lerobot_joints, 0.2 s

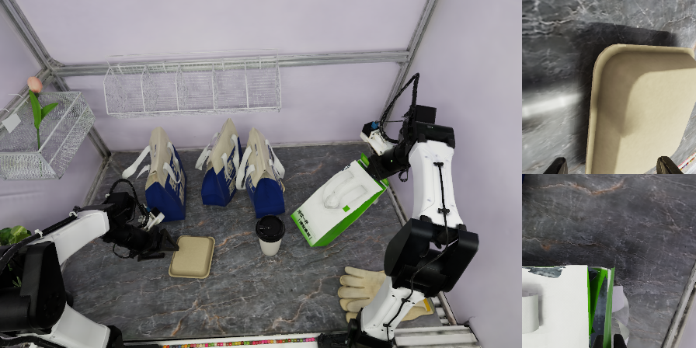R joints -20 103 107 -71 -18 -41, 404 -397 235, 45 17 -88, 39 -92 3, 4. L joints 1 93 54 -50 34 -1, 266 213 60, 1 -56 -83, 3 -83 56, 61. Camera -88 -67 824, 64 -1 -77, -4 -100 -2
{"right_j1.pos": -19.8, "right_j2.pos": 102.9, "right_j3.pos": 107.2, "right_j4.pos": -71.2, "right_j5.pos": -18.2, "right_j6.pos": -40.7, "right_grip.pos": 5, "left_j1.pos": 1.5, "left_j2.pos": 92.9, "left_j3.pos": 54.2, "left_j4.pos": -50.4, "left_j5.pos": 33.6, "left_j6.pos": -1.1, "left_grip.pos": 65}

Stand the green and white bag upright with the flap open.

{"right_j1.pos": -14.3, "right_j2.pos": 94.4, "right_j3.pos": 104.1, "right_j4.pos": -70.4, "right_j5.pos": -14.8, "right_j6.pos": -34.2, "right_grip.pos": 0, "left_j1.pos": 1.5, "left_j2.pos": 92.9, "left_j3.pos": 54.2, "left_j4.pos": -50.4, "left_j5.pos": 33.6, "left_j6.pos": -1.1, "left_grip.pos": 65}
